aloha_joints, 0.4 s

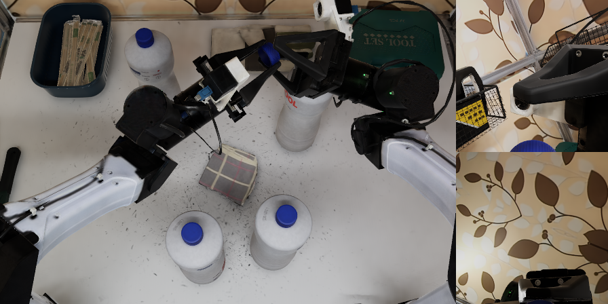R joints 14 97 59 70 -60 102, 367 -64 364, 20 94 27, 34 20 -92, 75. L joints -38 97 60 53 19 18, 362 -50 359, 49 -82 28, -73 -57 -38, 30. Camera -1 -2 854, 40 1 -92, 0 -100 -1
[-0.667, 1.687, 1.052, 0.922, 0.338, 0.308, 0.33, 0.244, 1.696, 1.031, 1.229, -1.046, 1.773, 0.83]

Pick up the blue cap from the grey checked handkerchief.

[-0.669, 1.704, 1.085, 0.913, 0.343, 0.332, 0.15, 0.244, 1.696, 1.031, 1.229, -1.046, 1.773, 0.83]
